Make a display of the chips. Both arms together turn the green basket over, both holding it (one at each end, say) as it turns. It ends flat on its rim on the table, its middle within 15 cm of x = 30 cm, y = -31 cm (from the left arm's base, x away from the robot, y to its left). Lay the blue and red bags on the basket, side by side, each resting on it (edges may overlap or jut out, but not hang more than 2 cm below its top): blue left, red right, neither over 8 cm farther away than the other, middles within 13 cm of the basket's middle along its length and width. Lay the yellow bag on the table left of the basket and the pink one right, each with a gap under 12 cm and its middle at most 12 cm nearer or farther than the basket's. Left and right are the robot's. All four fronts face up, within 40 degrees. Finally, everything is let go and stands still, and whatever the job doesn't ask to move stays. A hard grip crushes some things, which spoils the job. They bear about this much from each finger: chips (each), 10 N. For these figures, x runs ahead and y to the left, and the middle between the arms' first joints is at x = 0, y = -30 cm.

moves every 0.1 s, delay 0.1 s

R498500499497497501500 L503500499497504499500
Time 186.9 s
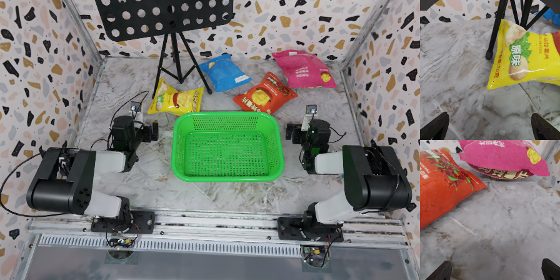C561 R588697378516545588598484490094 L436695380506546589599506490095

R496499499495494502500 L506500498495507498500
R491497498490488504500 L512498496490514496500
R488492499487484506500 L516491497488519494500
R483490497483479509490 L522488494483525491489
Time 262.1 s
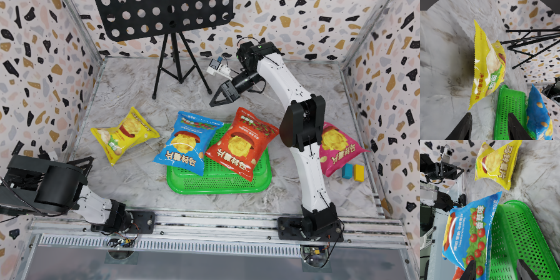C561 R500666377420550468516570570042 L401684332536536586546413517042

R504490499
R502497499
R500502500
R500503500
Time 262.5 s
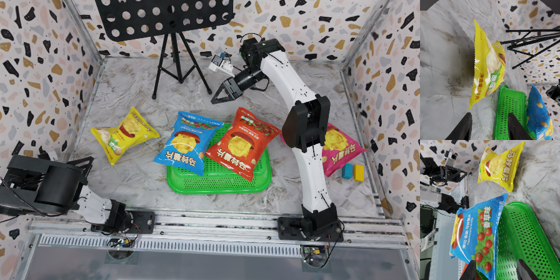C561 R501664376419550469516570570042 L401684332536536586546413517042

hold
hold
hold
hold
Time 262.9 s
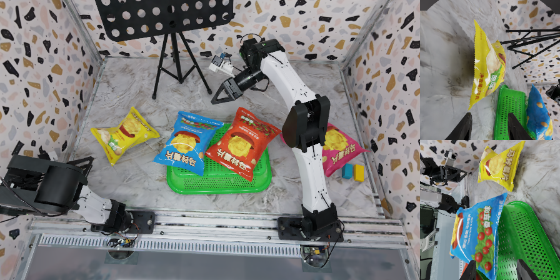C561 R501664376419550469516570569042 L401684332536536586546413517042

hold
hold
hold
hold
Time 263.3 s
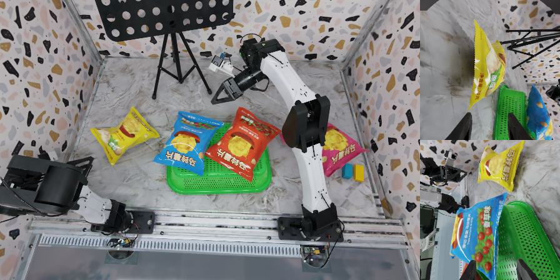C561 R501664376419550469516570569042 L401684332536536586546413517042

hold
hold
hold
hold
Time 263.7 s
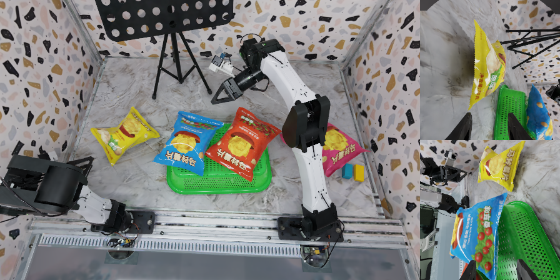C561 R501664376419550469516570569042 L401684332536536586546413517042

hold
hold
hold
hold
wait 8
done
